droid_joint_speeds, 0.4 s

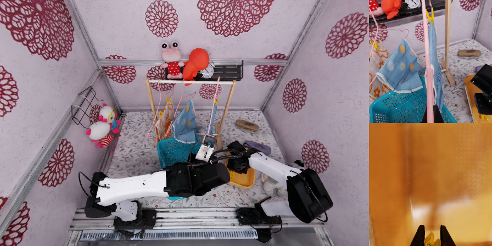R joints 23 80 43 -43 6 43, 234 -223 54, 21 -4 -98, -34 -94 -3, 18. L joints -83 84 87 -49 -61 -34, 184 -18 362, 91 -24 -33, -29 -95 -12, 3. Camera -129 63 896, 64 0 -76, -1 -100 0

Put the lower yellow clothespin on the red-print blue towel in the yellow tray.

[-0.01, -0.01, -0.01, 0.01, -0.01, -0.01, 0.86, 0.00, 0.00, 0.00, 0.00, 0.00, 0.00, 1.00]
